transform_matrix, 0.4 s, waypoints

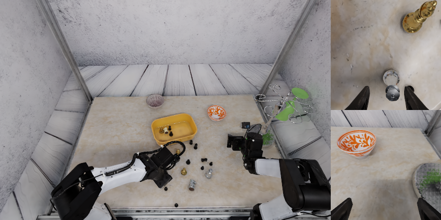R 392 -319 81, 88 -7 -48, -5 -100 5, 96. L 195 76 43, 21 -21 -95, -78 -63 -4, 50. Camera -122 55 887, 66 1 -76, 0 -100 -1
right matrix: 0.480 -0.054 0.876 0.392 0.014 -0.997 -0.069 -0.319 0.877 0.045 -0.478 0.081; gripper: 0.096
left matrix: 0.594 -0.775 0.215 0.195 -0.747 -0.630 -0.211 0.076 0.299 -0.035 -0.954 0.043; gripper: 0.050

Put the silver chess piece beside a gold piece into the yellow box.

right matrix: 0.479 -0.054 0.876 0.392 0.014 -0.997 -0.070 -0.319 0.877 0.046 -0.478 0.081
left matrix: 0.595 -0.775 0.214 0.193 -0.731 -0.632 -0.257 0.067 0.334 -0.004 -0.942 0.047
